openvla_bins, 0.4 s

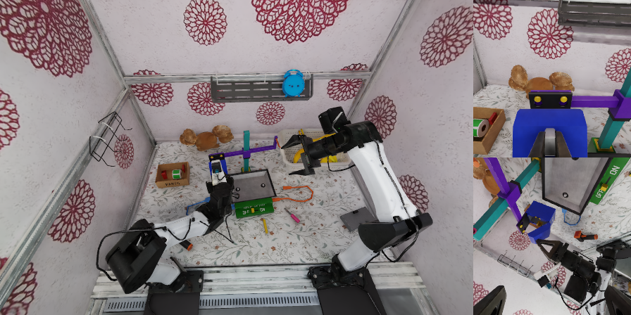R 184 9 683, -69 32 65, 22 95 -22, 90. L -75 50 802, -17 -71 69, 98 -17 7, 10. Camera 881, -2 -64 -77

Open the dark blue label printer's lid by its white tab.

128 128 128 128 128 128 255 133 160 123 133 126 128 20
